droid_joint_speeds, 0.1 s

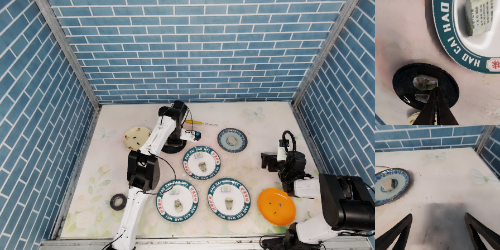R joints -11 90 20 38 -6 -2, 364 -357 48, 85 -5 -52, -8 -100 -3, 93. L joints -25 151 147 -79 -1 73, 479 83 47, 10 -4 -99, -98 14 -11, 4. Camera -78 74 899, 61 -5 -79, -10 -99 -1

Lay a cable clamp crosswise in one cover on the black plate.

[0.00, 0.00, 0.00, 0.00, 0.00, 0.00, 0.00, 0.00, 0.06, 0.11, -0.09, 0.00, -0.02, 1.00]
